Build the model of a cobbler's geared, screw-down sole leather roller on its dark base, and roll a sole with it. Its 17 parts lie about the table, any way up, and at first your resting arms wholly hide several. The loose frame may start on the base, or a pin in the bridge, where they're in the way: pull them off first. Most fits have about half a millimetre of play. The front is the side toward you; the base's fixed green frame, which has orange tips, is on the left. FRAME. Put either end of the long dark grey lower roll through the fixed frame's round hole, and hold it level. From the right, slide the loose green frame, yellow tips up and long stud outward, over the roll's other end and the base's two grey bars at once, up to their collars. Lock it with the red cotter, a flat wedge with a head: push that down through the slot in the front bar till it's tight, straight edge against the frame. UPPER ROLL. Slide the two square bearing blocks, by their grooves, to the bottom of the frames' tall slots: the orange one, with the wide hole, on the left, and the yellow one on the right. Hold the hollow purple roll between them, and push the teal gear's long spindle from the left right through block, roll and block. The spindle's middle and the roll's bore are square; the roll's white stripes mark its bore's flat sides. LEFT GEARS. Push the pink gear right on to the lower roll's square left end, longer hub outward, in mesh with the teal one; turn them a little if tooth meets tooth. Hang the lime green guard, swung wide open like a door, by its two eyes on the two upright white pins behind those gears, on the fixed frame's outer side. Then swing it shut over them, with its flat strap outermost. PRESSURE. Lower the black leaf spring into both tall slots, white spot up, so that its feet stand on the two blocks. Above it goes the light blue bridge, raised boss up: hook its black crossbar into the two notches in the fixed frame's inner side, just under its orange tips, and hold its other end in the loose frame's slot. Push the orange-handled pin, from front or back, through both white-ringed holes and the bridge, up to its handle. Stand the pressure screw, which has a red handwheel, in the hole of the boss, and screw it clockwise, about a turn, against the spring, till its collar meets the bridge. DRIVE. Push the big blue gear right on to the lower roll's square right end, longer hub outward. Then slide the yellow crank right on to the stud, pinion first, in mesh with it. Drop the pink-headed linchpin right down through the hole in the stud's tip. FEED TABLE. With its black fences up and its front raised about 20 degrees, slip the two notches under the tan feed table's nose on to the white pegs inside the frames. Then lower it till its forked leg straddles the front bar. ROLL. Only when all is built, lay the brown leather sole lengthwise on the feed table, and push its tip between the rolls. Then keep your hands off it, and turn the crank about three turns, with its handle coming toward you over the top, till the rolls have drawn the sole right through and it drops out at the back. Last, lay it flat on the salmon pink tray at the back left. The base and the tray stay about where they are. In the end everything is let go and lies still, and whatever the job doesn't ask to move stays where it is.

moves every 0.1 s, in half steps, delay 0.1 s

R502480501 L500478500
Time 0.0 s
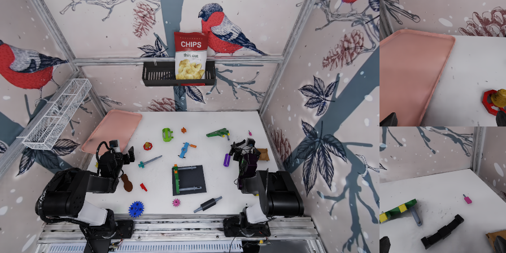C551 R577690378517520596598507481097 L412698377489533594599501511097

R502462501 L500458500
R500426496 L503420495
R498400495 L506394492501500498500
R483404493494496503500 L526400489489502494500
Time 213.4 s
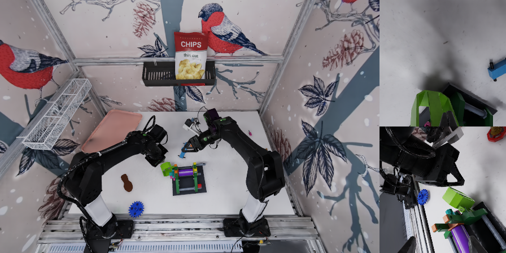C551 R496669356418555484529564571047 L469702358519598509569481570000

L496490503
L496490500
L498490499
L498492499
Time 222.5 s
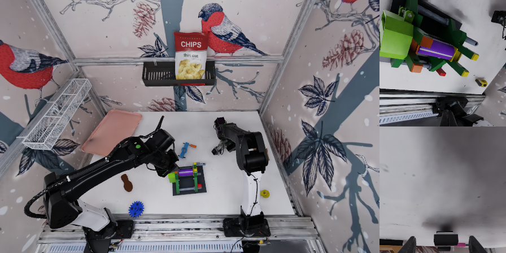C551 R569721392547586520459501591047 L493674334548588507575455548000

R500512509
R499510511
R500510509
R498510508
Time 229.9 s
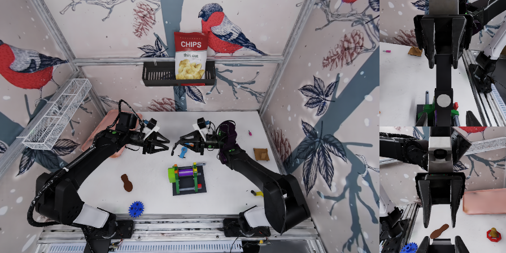C551 R493643352400500502502518598021 L483651348596528496501483401037

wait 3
L502502501
L504502502
L508504502
L512504502
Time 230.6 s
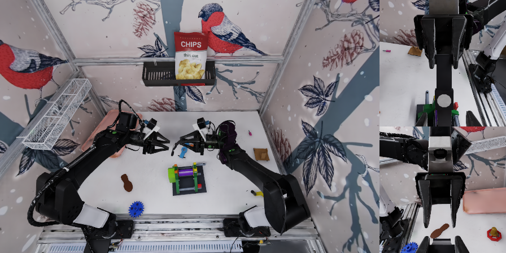C551 R493644352400500502502519598021 L483651348596528496501483401037

L517504502
L521506502
L518504505
L517504507
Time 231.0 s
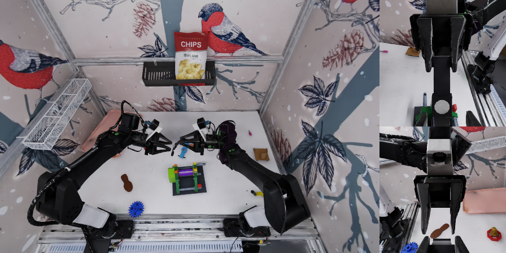C551 R493644352400500502502519598021 L486652347596528495500482402037

L516500508
L517502507
L518504505
L519504508
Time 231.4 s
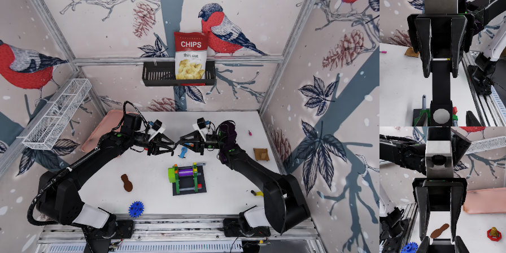C551 R493644352400500502502519598021 L488653347596528494499482402037

L513504509
L509500509
L503500508
L501500507
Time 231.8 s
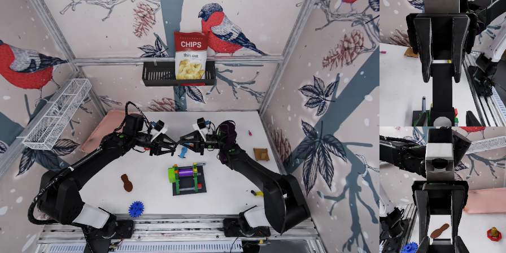C551 R493644352400500502502519598021 L490653347596528495500482402037

L502500505
L502500505
L502500505
hold
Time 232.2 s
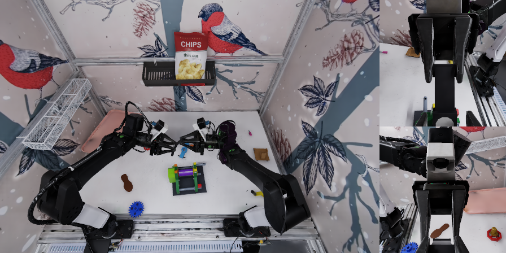C551 R493644352400500502502519598021 L490653348596528496501483401037

hold
hold
hold
L497500501500502500463
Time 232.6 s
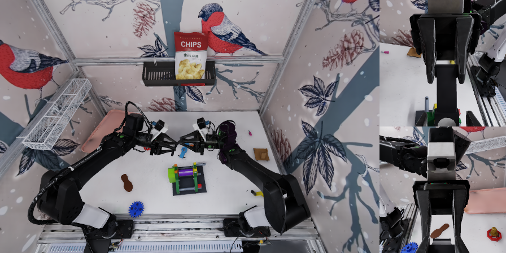C551 R493644352400500502502519598021 L490653348596529496501483401038

L496500503500502500463
L497498501500502500481
L497498501500502500481
L498498499500502500481
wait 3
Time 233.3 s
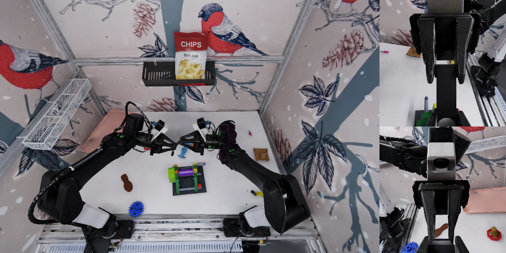C551 R493644352400500503503519598021 L490653348596529496501483401021

hold
hold
hold
hold
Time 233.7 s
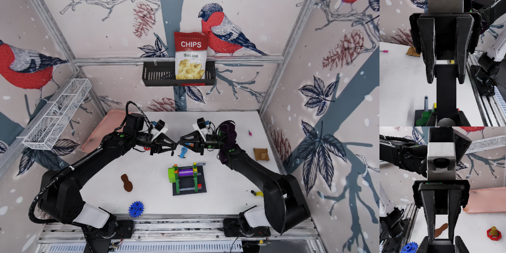C551 R493644352400500503503519598021 L490653348596529496501483401021

R500500500500500500514
R500502500500500500512
R502502501500500500510
L500496500
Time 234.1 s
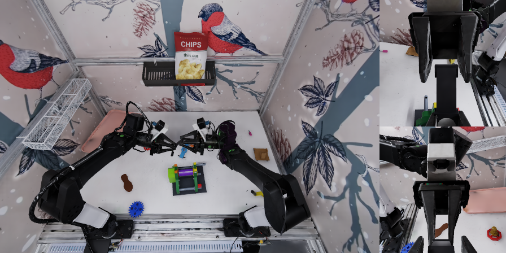C551 R493644352400500503503519598032 L490654348596529495500483401021

R524502501 L500494500
R548502503 L500494500
R565508489511506497500 L502494501
R569512476519510494500 L502494501
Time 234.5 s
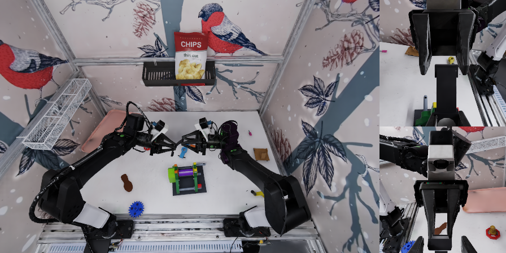C551 R497644352400500504504518598032 L490654348596529495500483401021

R542530450539514487500 L512506502498496512490
R519548438556520480500 L523516503496492525490
R511574440563524470500 L528536499495486547490
R509592448569528464500 L527562492492482566490
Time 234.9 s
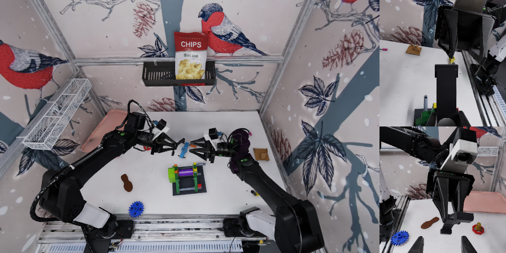C551 R504645342401502510510496599032 L492653348594533496502482402021

R520606463569528455500 L510582481494482585490
R526618468570528449500 L491594475495482595490
R534626475568524443500 L475596471500488602490
R538634475566520440500 L463594467505494607490
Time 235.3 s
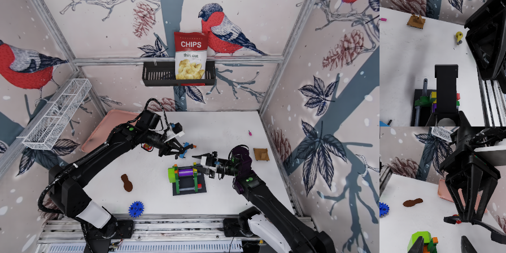C551 R505656331403512523516458589032 L498659345579562499511484402021

R540630480557516440500 L476592476509502607490
R538622484551512441500 L491590484514508607490
R534604491539508448500 L490590493497510587490
R530590495531506455500 L481586497482510568490
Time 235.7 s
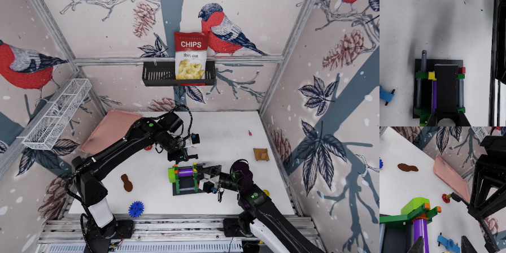C551 R510671325410525535508429570032 L503670341545589500512494401021

R521564500517506468500 L462578498474504545490
R513544500509504480500 L459564496475502530490
R510530503500502487500 L463540489483502518490
R507524504498502490500 L473522486489504512490
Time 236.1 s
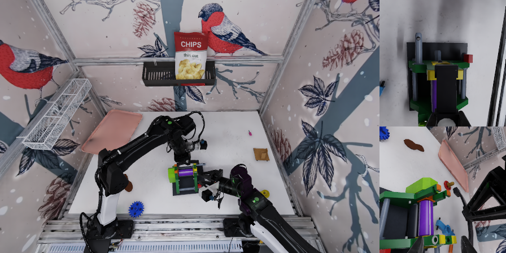C551 R512678325414532540499421561032 L503680343527596491512487402021

R506522501497502492500 L482516483493504510490
R504520500497502494500 L483516484493504510490
R505518503496502495500 L482516486493504510490
R504514502 L482516486493502510490
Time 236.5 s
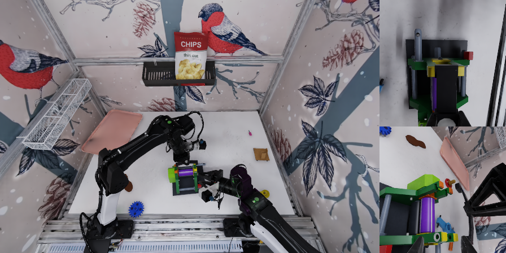C551 R513679325415534541497420560032 L502681342527596489511486402021

R502508501 L486516488494502508490
R500504500 L489514492494502506490
L495508497
L498504499
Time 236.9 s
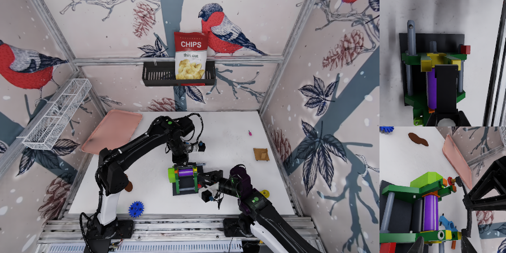C551 R513680325416535541496421561032 L500682341524596486510483402021

hold
hold
hold
hold
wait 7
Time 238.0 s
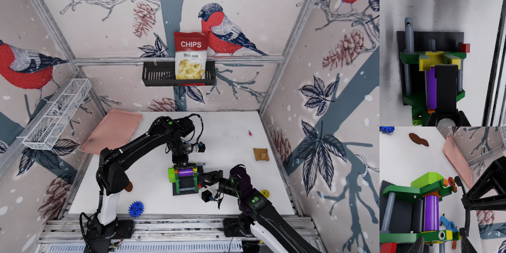C551 R513681325416536540496421562032 L500683340523596485510483402021

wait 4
L504504500
L505508498
L508512497
L506514497
L505516496
L503514495
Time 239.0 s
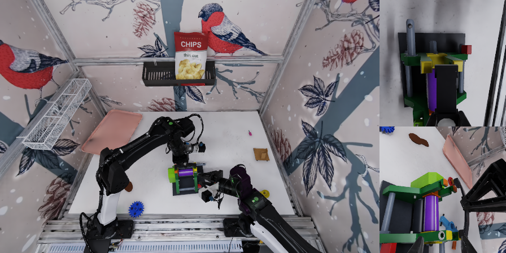C551 R513681325416535540496421562032 L500684341523596486510483402021

L503514495
L503512495
L503508495
L503506495
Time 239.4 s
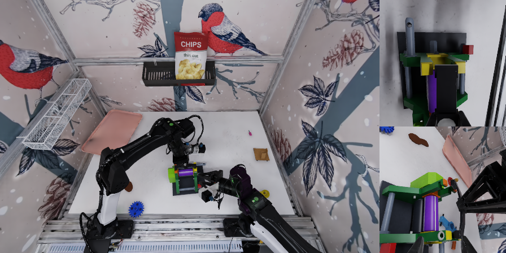C551 R513680325415535540496421561032 L500685341523596486510483402021

L503504495
L501504494
L500502496
hold
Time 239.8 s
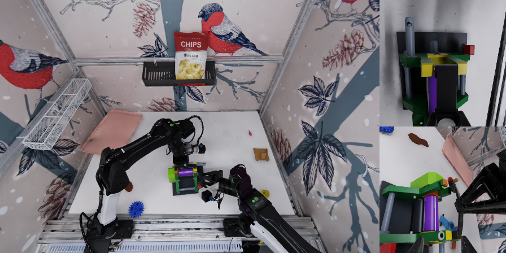C551 R513680325415535540496421562032 L500686341523596485510483402021

L501494498
L501494498
L501494498
L501494498
L499494497
L498494499
L498496499
L498494499
L500496500
hold
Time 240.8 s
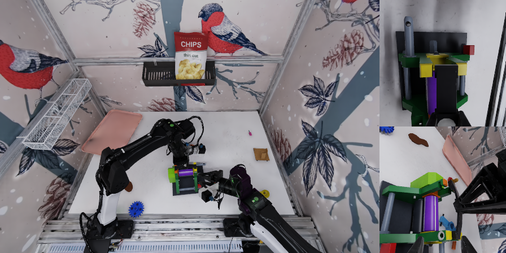C551 R513680325415535540496421562032 L500686341523596486510483402021

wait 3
L498500504
L495500509499498497490
L496500512
L497500510
L498502508
L498506508
L500508504510498498490
L501510503521500500490
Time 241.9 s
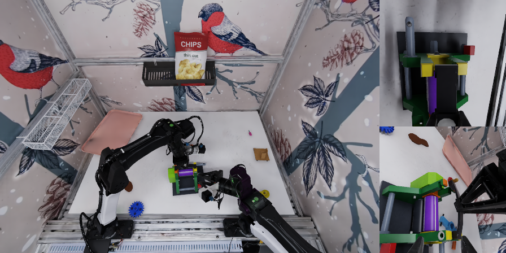C551 R513680325415535540496421562032 L500687341523596486511483402021

L504508502533500502490
L507506504542500502490
L509512505533500502490
L507520504520498501490
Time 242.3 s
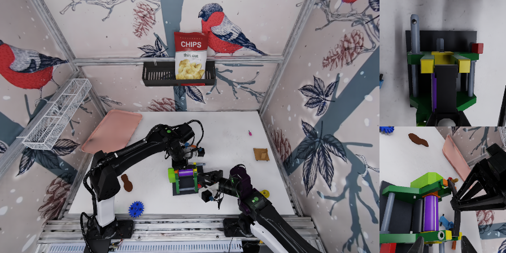C551 R513680325415535540496421562032 L499688340523597501511498401021

L507522504506498501490
L506526501
L504524500
L504522500
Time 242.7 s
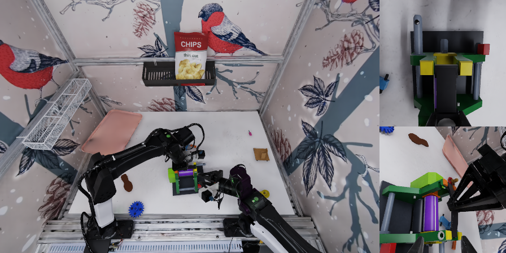C551 R513680325415535540496421562032 L499689340523597506511503401021

L504524502
L502524501
L503522499
L502524501
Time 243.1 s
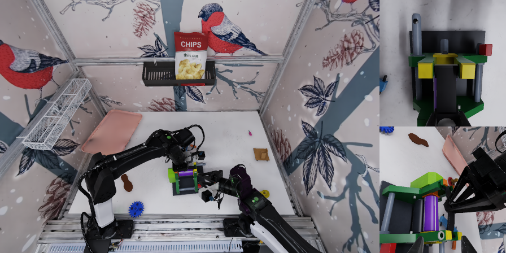C551 R513680325415535540496421562032 L499691340522597506511504401021

L503526499
L503524499
L503518499
L503512499
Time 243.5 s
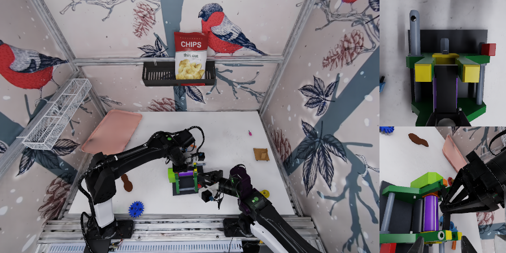C551 R513680325415535540496421562032 L499693340522597506511504401021

L503510499
L502510501
L502510501
L502510501
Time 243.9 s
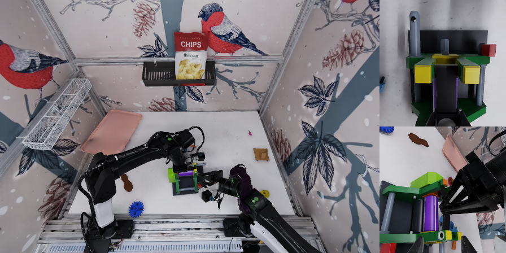C551 R513680325415535540496421562032 L500694340523597506511504401021

L502510501
L500510500
L500510500
L500508500
L500506500
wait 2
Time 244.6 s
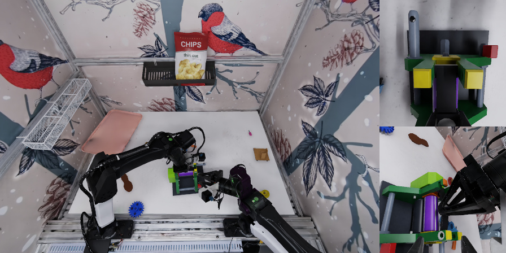C551 R513680325415535540496421562032 L500695340522597506511503401021

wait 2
L500502500
L500506500
L500510500
L500514500
L500516500
L500516500
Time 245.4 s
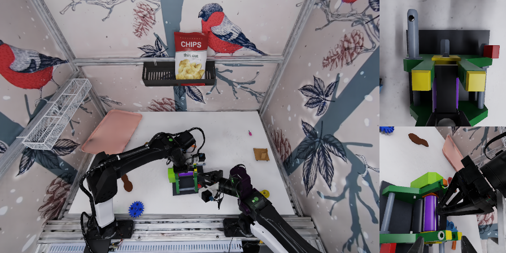C551 R513680325415535540496421562032 L500696340522597506511503401021

L500512500
L500506500
L500504500
hold
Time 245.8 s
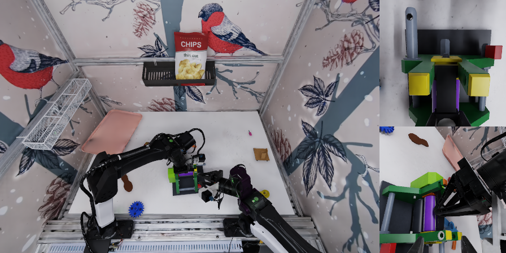C551 R513680325415535540496421562032 L500697341522597506511503401021

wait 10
L500502500500500500514
L499500502500500500514
L499500502500500500512
L503490504
L495456504
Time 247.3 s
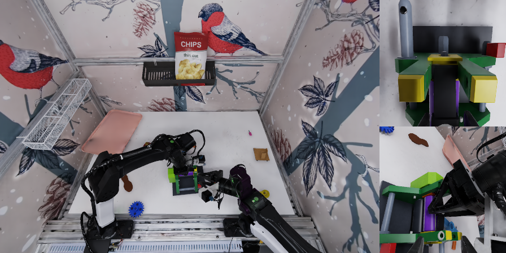C551 R513680325415535540496421562032 L499699340520598504511502401033

L486430504
L488432539507480495500
L495436574511464492500
R506494523492504498500 L495460608515444490513
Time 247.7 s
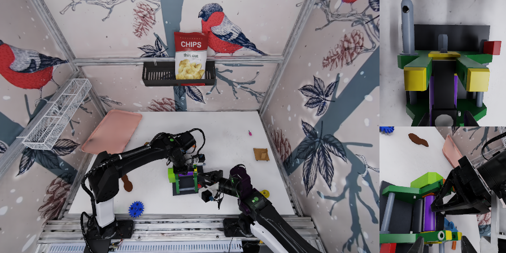C551 R513680325415535540496421562032 L499696341520598504514502401033

R511488544483506498500 L494486630515434492513
R513478582470512500500 L494506662523422490518
R507462603463512505500 L494516700533410488511
R501472623456512511506 L489526730546400486510
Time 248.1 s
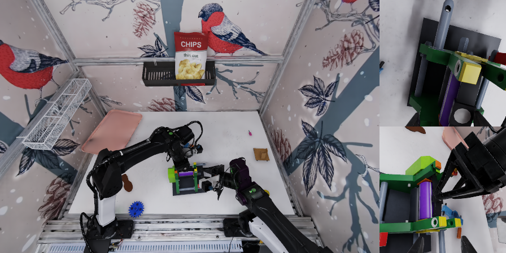C551 R516682335420543542500430571032 L498695345519598499537492408055

R496488631450514514506 L490536759559392486505
R495514633448516518506 L487546769573386486500
R495528633449520520500 L486556780585380488500
R498540628453522520500 L476554670560398489500
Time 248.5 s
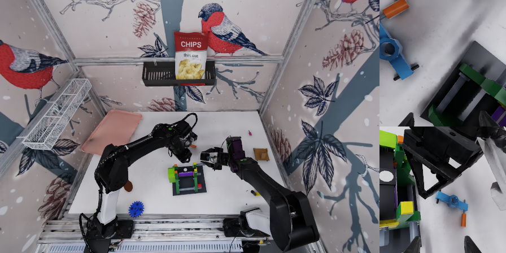C551 R517686358424553537512455589039 L496703367518597515573497431064

R502552625454522519500 L495520570544420480500
R505566616456522520500 L519496546538450479500
R507578610457522518500 L521486554533466481500
R502580590464518517500 L520458565530478482500
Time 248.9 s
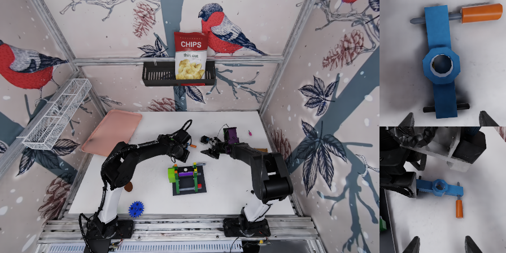C551 R520700378425558533527481594040 L493719375508594532592505461064

R495576574469514515500 L509456557524486488500
R478554550482508513500 L500464543517490493500
R466538534493504510500 L496468534515492497500
R469512520500500509500 L495470531513492498500
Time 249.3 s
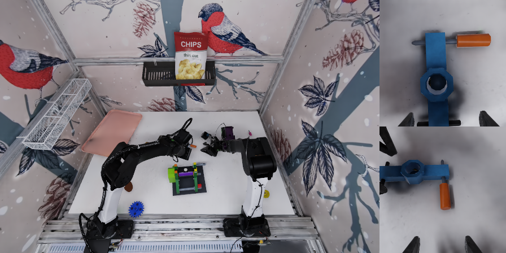C551 R521715389426560530537499593040 L496717379512591539594502465064

R474496516503498506500 L493472530513494498500
R480490512504496505500 L493474526510494498500
R485490510 L499476520508496497500
R487492507 L502478513505498498500
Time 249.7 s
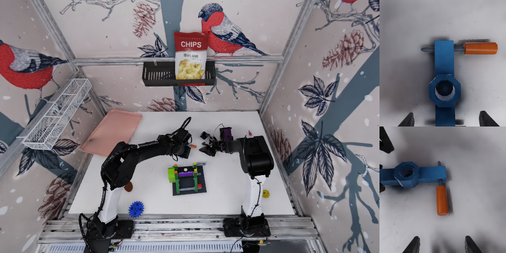C551 R519716390425559531538500593040 L494716382511590542595504468064

R486494504 L507478508506500497500
R488496501 L507482504
R490498497 L504488500
R495500497 L504490497
